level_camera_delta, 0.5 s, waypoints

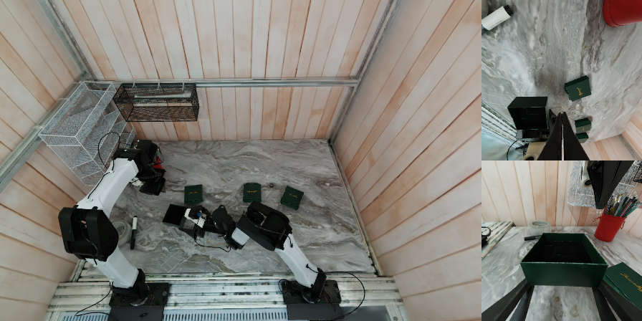R -238 843 369, -96 11 24, 23 -9 97, 79. L -326 754 456, 11 99 11, 21 -13 97, 2. Camera 913, -1 78 63, 100 1 0

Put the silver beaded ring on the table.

R500500500500500500496 L484577540528502500498
